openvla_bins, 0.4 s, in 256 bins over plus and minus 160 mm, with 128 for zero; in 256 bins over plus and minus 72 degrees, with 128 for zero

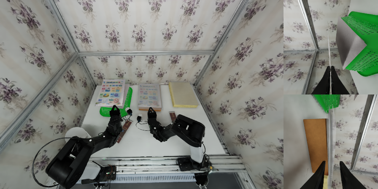R 72 128 806, -7 -67 74, -1 -74 -67, 35. L -200 91 723, -28 -69 67, 1 69 72, 2. Camera 786, 0 -65 -76

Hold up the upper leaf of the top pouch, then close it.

128 128 128 128 129 128 0 128 128 128 128 128 128 0
